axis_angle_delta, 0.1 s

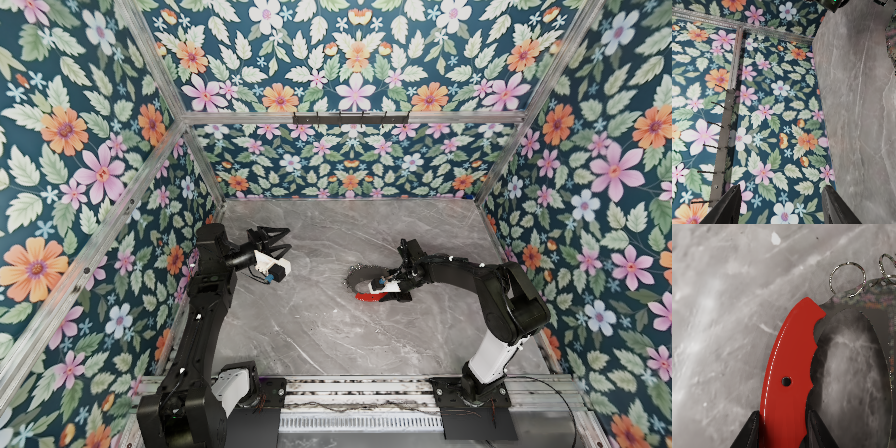R 274 -87 35, -5 62 -78, 97 21 11, 28. L 310 198 305, 56 -81 -18, -25 4 -97, 51. Camera -120 61 894, 63 0 -77, 0 -100 -1

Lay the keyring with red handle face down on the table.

right position: 1.2 1.0 -0.7; rotation: -0.16 -0.94 -0.30 3.1; gripper: 0.0
left position: 0.0 0.0 0.0; rotation: 0.56 -0.24 0.79 0.1; gripper: 5.2
